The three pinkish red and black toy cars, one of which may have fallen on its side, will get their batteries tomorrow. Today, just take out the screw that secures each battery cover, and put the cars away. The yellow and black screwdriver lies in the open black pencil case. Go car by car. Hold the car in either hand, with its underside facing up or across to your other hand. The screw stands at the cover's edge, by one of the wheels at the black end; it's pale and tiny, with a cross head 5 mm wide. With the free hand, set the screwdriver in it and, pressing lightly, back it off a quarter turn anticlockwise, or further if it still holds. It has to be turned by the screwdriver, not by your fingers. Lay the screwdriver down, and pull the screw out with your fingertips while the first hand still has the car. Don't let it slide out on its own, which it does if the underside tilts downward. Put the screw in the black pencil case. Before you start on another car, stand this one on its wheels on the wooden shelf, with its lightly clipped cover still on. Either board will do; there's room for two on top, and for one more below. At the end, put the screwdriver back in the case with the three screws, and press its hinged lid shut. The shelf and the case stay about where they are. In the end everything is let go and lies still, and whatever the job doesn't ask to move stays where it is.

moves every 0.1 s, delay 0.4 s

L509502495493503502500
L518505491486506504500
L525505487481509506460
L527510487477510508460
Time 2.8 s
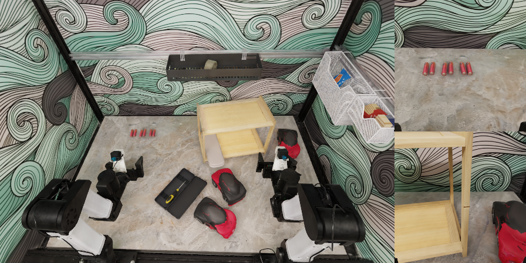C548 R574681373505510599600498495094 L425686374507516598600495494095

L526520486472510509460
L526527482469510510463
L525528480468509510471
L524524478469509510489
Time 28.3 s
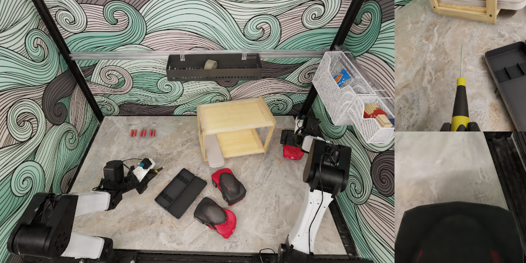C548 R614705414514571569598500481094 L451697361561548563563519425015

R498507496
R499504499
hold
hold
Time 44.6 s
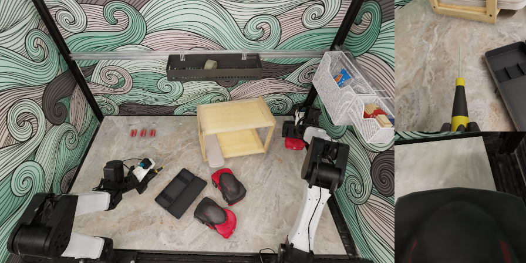C548 R615701421511573567599499484089 L451697361561548563563519425015

R497527494493499502490
R498517495495499501490
R499505498
R499505498
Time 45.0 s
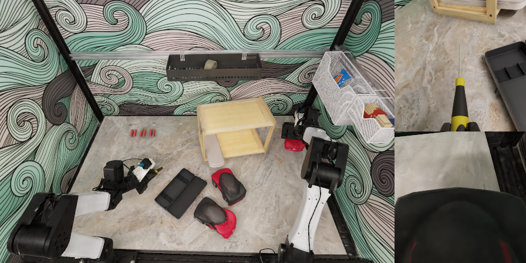C548 R614705420511576564599499484089 L451697361561548563563519425015

R499507498
R499510498
R499512498
R499513498
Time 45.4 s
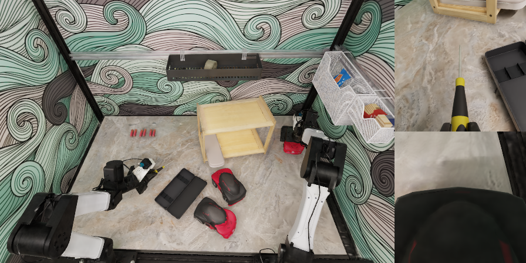C548 R614708419510578562599499485089 L451697361561548563563519425015

R499513498
R499513498
R499513498
R499513498
R499513498
R499513498
R499513498
R499513498
R499501497500501501490
R498489496502501501490
R498478495503500500490
R498466494505500500490
R496457488506500500490
R494447482507500500490
R494446482508500500490
R496446488510500499490
R498453492510500499490
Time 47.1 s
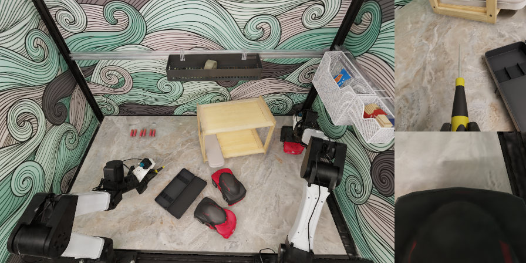C548 R614708418510578562599499485089 L451697361561548563563519425015

R498460494509501499490
R499463495509501500490
R499461496510500499490
R500458496511500499490
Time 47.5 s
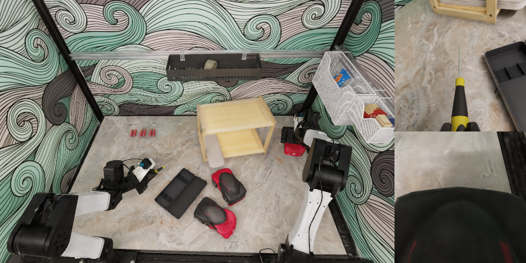C548 R612702412510578562599499485089 L451697361561548563563519425015

R501457499511500499490
R502458502511500499490
R502460504511501499490
R502463504510501499490
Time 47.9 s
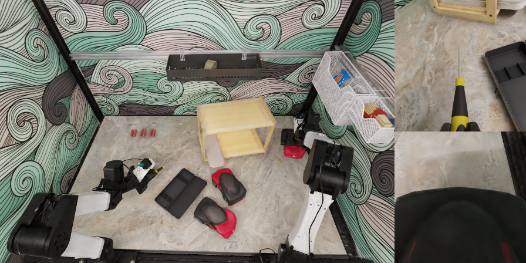C548 R610702409510578561599499485089 L451697361561548563563519425015

R502463503510501499490
R503463504510501499490
R502465504509500499490
R502472505507500499490
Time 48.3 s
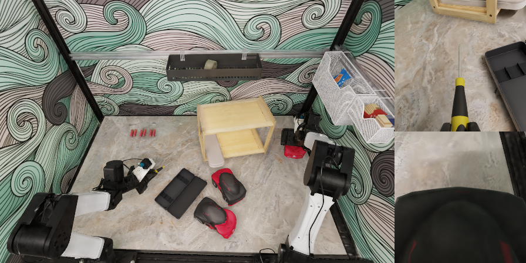C548 R610701408510577563599499486089 L451697361561548563563519425015

R501485503504500500490
R501497501
R501502499
R501503499
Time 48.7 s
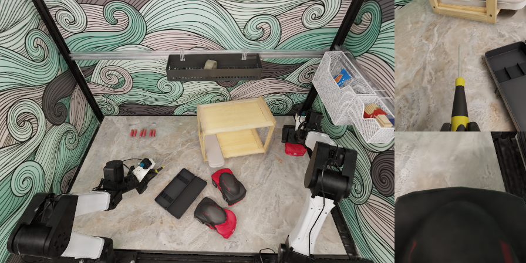C548 R610694409510573567599499486089 L451697361561548563563519425015

R501503499
R501503499
R501503499
R501503499
